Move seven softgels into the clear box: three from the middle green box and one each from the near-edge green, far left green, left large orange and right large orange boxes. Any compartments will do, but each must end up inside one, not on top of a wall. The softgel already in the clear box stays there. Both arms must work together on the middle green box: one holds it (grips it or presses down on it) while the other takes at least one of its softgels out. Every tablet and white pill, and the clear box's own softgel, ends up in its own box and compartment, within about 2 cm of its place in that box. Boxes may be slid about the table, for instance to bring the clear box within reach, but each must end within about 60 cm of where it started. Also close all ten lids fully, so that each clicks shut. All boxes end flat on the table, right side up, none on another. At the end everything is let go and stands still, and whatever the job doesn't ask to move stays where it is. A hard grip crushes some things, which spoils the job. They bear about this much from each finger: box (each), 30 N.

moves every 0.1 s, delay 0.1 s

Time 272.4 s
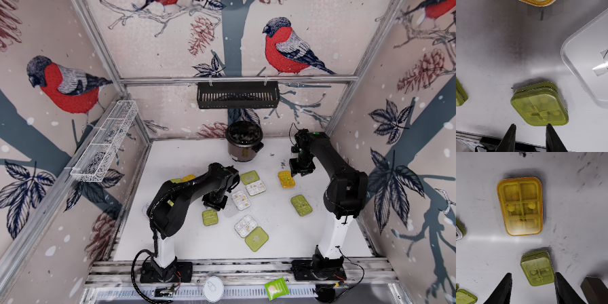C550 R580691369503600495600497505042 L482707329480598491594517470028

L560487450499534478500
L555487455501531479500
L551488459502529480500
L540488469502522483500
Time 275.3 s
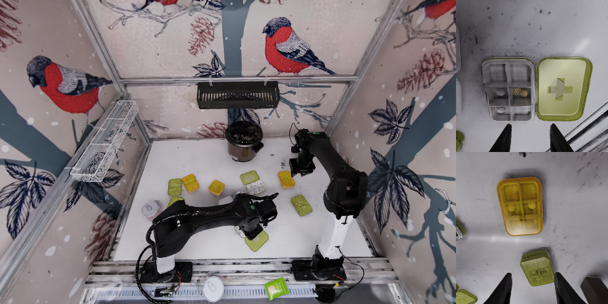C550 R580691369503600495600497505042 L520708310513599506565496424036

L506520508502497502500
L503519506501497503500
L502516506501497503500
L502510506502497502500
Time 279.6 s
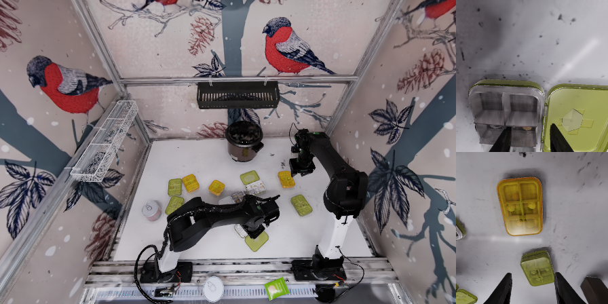C550 R580691369503600495600497505042 L521718313505600506568501427036

L497500500
L498501500
L498503500
L498504500500500501500
L498505500
L499506500
L499506500
L499506500
L499506500
L499506500
L499506500
L499505500
L499505500
L499505500
L499505500
L498505500
L498505500
L498505500
L498505500
L498505500
L498505500499500502486
L498505500499500502486
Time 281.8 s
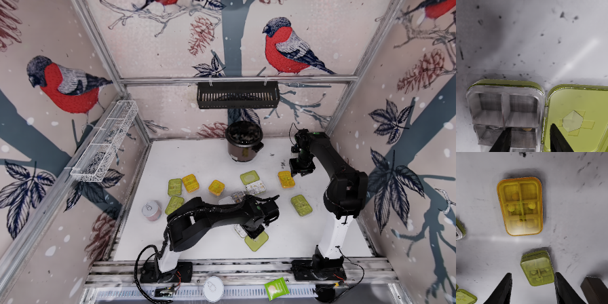C550 R580691369503600495600497505042 L521718314505600507568502427031

L498505499499500502491
L498505499
L498505499
L498505500
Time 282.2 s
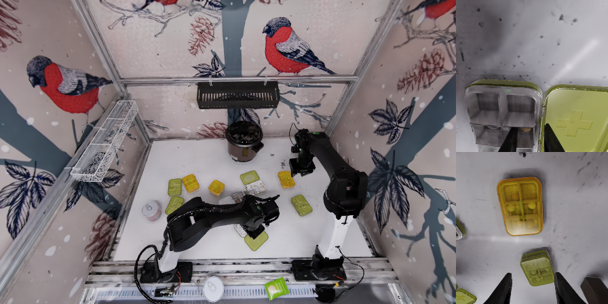C550 R580691369503600495600497505042 L521718314506600506568501427024

L498505500499500502507
L498505500499500502507
L498505499499500502505
L497504499
L497504499
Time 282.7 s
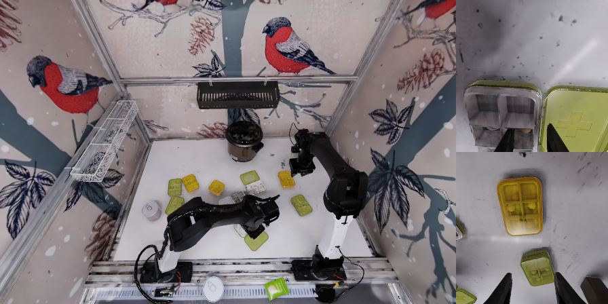C550 R580691369503600495600497505042 L521718314506600506568500427030

L497504499
L498501500499500501500
L499498500500500500500
L500490501501500498500
L502482502502500496500
L504476502503500494500
L505469503504500492500
L504469503505500490500
L505468504506500488500
L505471505507500486500
L507473506509500484500
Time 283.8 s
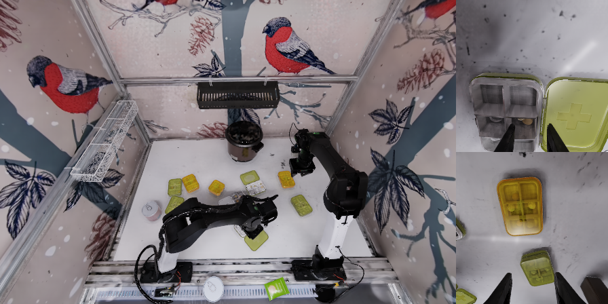C550 R580691369503600495600497505042 L520716313510599508568499427030

L508475507510500482500
L508476507510500482500
L509476508511501481500
L510477508511501481500
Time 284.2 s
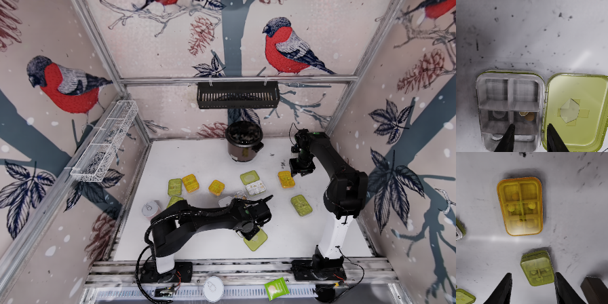C550 R580691369503600495600497505042 L518716313521597513568496427030

L509477508511500481500
L509477508510500482500
L509478508510500483500
L509478508509500485500
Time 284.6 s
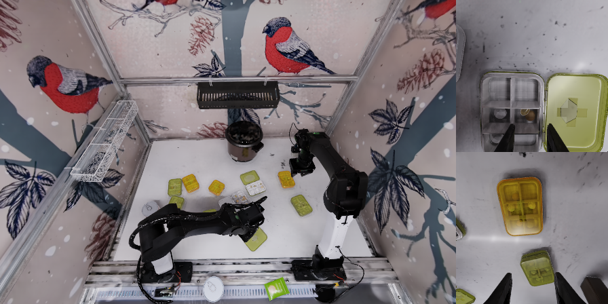C550 R580691369503600495600497505042 L517716313532593519567492426030

L509480508507500488500
L509482508506500491500
L508487507504500494500
L508491506503500496500
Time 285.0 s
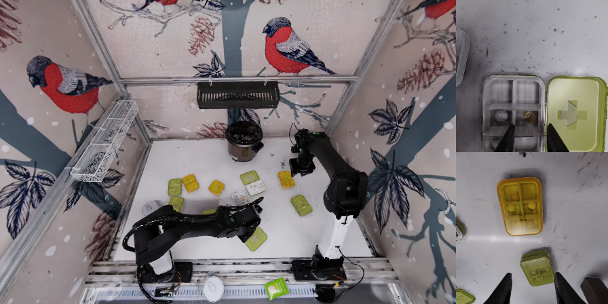C550 R580691369503600495600497505042 L517716313537590521566491426030

L507492505503500497500
L507494505503500497500
L507491505503500497482
L507489505503500496482
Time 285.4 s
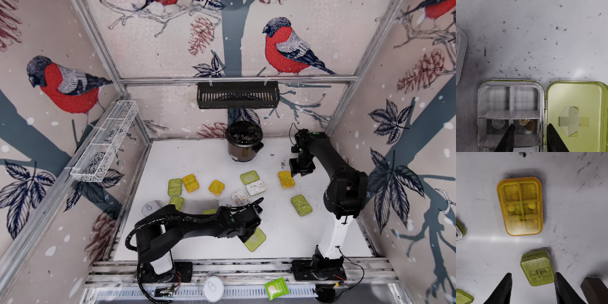C550 R580691369503600495600497505042 L518717314536591521566491426022

L507488504503500496490
L506488504503500496500
L506488504503500497500
L506488504503500497500
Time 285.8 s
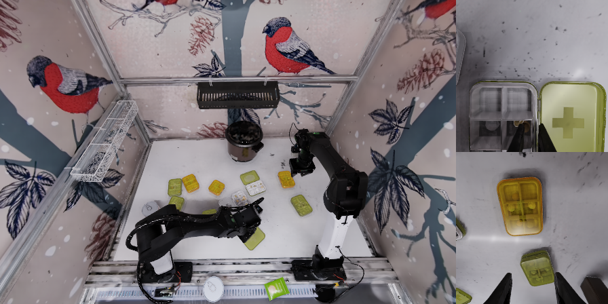C550 R580691369503600495600497505042 L518717314536591521566491426013

L506488504503500497500
L506488504503500497500
L506488504502500497500
L506489503502500497500
L506489502502500497500
L505491501501500497500
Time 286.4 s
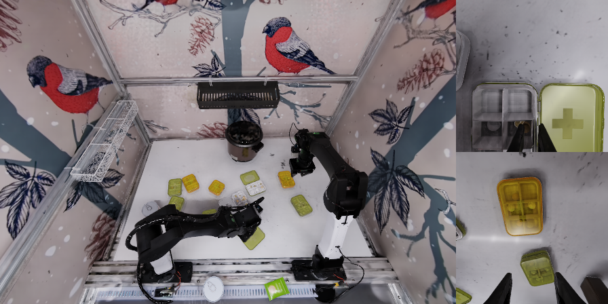C550 R580691369503600495600497505042 L518716315537590523566492426013

L503495500
L502499500
hold
hold
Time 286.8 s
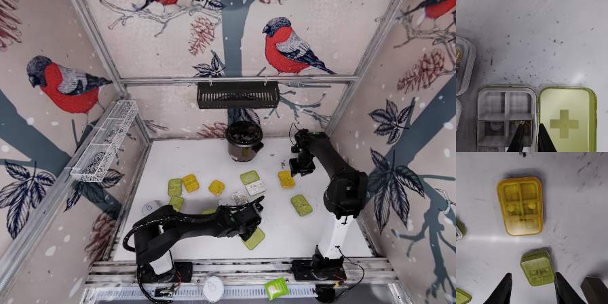C550 R580691369503600495600497505042 L519714315539589524566491426013

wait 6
L501497498499500500511
L501493498499501500511
L500492497496501501507
L497492496494502503500
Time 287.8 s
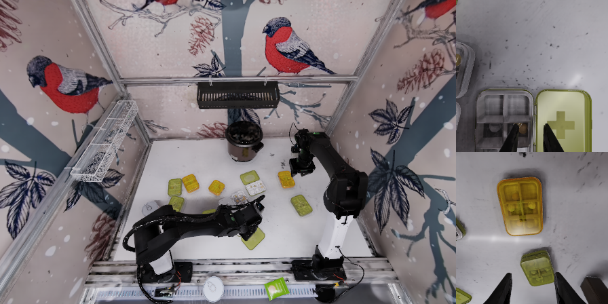C550 R580691369503600495600497505042 L521713315540589523566490425023

L494495495489503506500
L491498496485504509500
L486503497481504513500
L482509495478505517500
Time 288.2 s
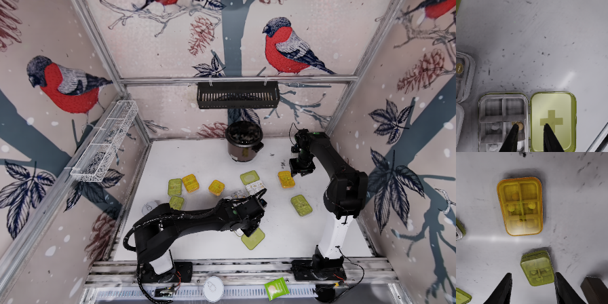C550 R580691369503600495600497505042 L523707317540591515565484425023

L478513492477505518500
L476512491478504518500
L477512490482503516487
L478511489486502514487
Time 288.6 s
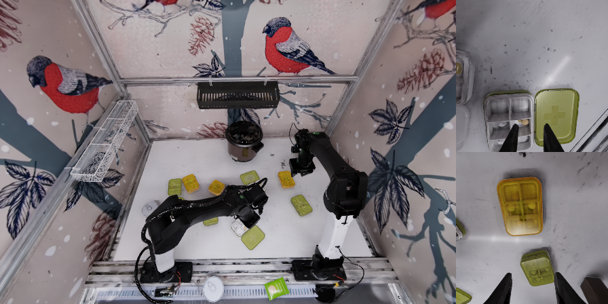C550 R580691369503600495600497505042 L521708320529596499565479427018

L481516489489501513492
L483519490491501512500
L486520492492500510500
L487518493494500508500
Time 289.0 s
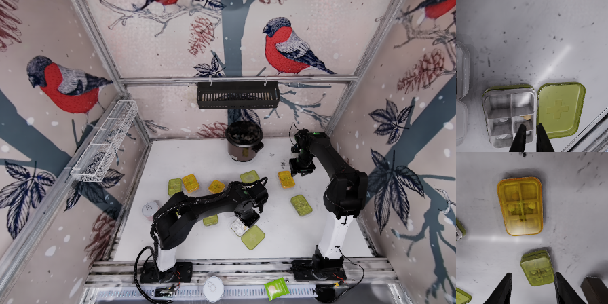C550 R580691369503600495600497505042 L520710318522597493566480427010

L488512494495500507500
L489509495496500506500
L489509495496500505500
L490508495496500505500
L490508495496500505500
L490508495496500505500
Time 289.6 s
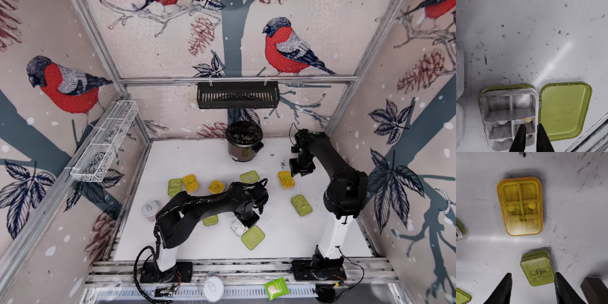C550 R580691369503600495600497505042 L519712318520598491566480428010

L491507496496500505500
L493505496497500503500
L496502497
hold
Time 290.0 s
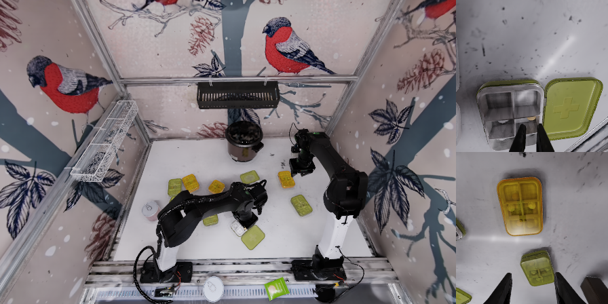C550 R580691369503600495600497505042 L517713317517598488567480428010

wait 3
L499502500
L498504499500500501500
L498508499499499502500
L497512498499499503500
L496513498498499503500
L496513498498499503500
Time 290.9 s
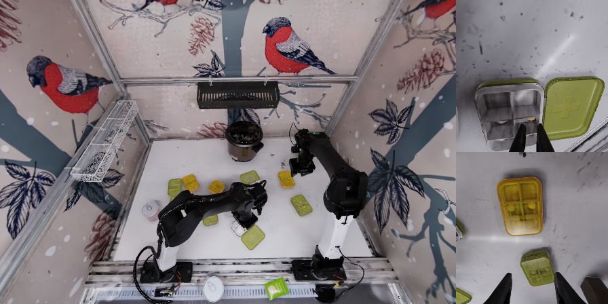C550 R580691369503600495600497505042 L517715317515598487567480429010

L497510498
L498508498
L498507499
L498506499
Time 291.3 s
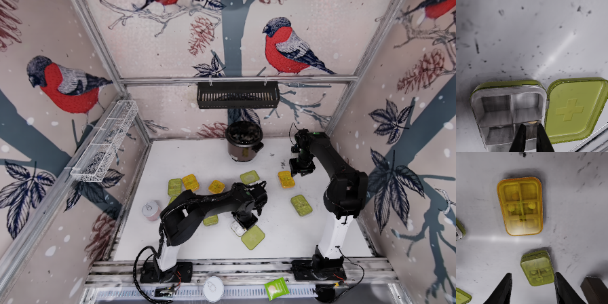C550 R580691369503600495600497505042 L516716317514598487567480429010

L498506499
L498506499
L498506499
L499504499
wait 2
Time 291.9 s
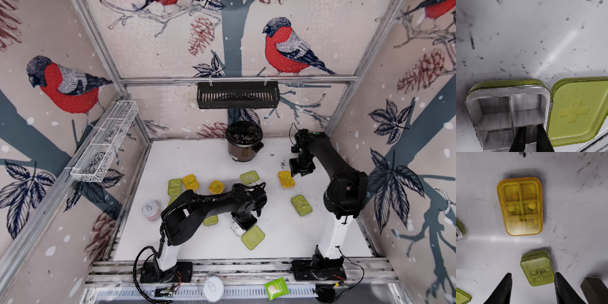C550 R580691369503600495600497505042 L516717316513598486568481429010

hold
hold
hold
hold
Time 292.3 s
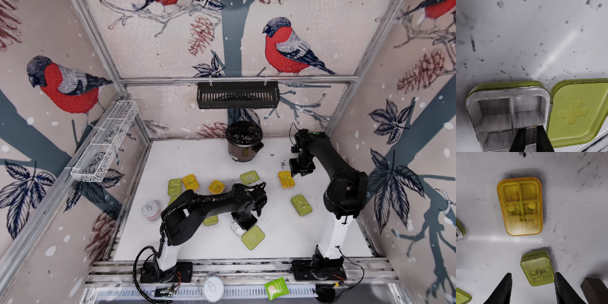C550 R580691369503600495600497505042 L516717316514598486568481429010

L500500500500500500507
L500500500501500500507
hold
hold
